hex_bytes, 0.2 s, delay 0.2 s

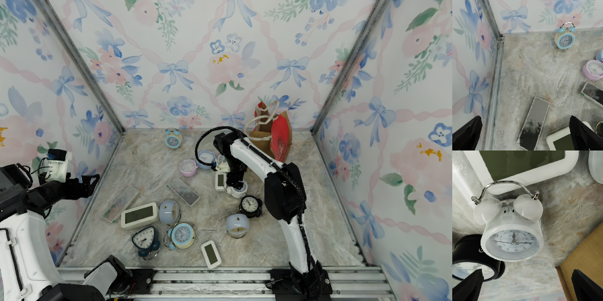R 67 702 410, 24 97 1, 27 -7 96, 92. L -476 530 314, 0 59 81, 100 5 -4, 91. Camera 796, 0 78 63, 100 0 0

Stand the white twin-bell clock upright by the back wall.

8177FE8398197EE7F00007DC8237CD800800800002
